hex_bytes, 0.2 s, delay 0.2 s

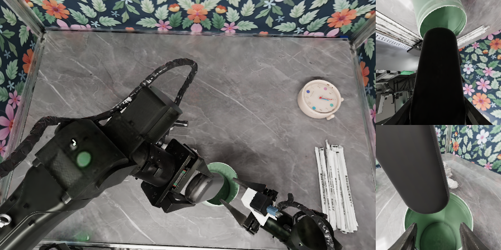R 98 594 28, -78 27 56, 58 0 81, 55. L 16 470 31, 67 70 -27, 57 -25 79, 61. Camera 762, -1 95 31, 100 1 0

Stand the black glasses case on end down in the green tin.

7FF7FA7FC8008008006D988F85A92E8CD87973CCB5
